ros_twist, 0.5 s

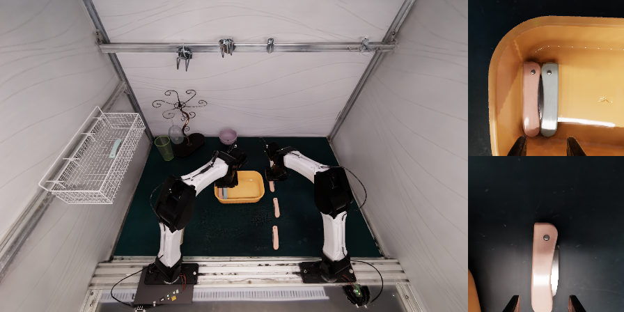R 407 -143 51, 16 0 -99, 0 -100 0, 37. L 354 103 93, 23 9 -97, 8 -99 -8, 33. Camera -124 68 879, 64 -1 -77, -1 -100 0

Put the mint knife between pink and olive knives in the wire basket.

right_twist: {linear: {x: 0.000, y: -0.001, z: -0.001}, angular: {x: 0.00, y: 0.00, z: 0.00}}
right_gripper: {position: 0.037}
left_twist: {linear: {x: 0.015, y: -0.006, z: -0.080}, angular: {x: 0.04, y: -0.01, z: 0.01}}
left_gripper: {position: 0.032}
